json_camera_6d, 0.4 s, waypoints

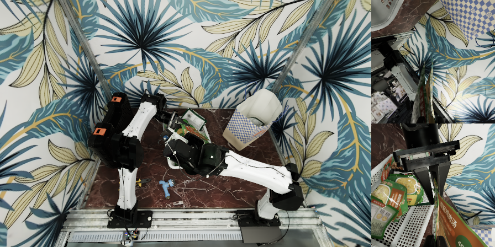R 5 55 641, -11 -42 90, 56 -78 -29, 3. L 6 15 749, 92 38 8, 39 -92 -4, 9. Camera 880, 2 -62 -78
{"right": {"position": [0.005, 0.055, 0.641], "rotation": [-0.822, -0.473, -0.317, 0.559, -0.777, -0.290], "gripper": 0.003}, "left": {"position": [0.006, 0.015, 0.749], "rotation": [-0.058, -0.063, 0.996, 0.388, -0.921, -0.036], "gripper": 0.009}}

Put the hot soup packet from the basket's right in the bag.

{"right": {"position": [0.006, 0.062, 0.650], "rotation": [-0.861, -0.362, -0.358, 0.491, -0.776, -0.395], "gripper": 0.000}, "left": {"position": [0.003, 0.006, 0.755], "rotation": [-0.067, -0.200, 0.978, 0.317, -0.933, -0.169], "gripper": 0.003}}
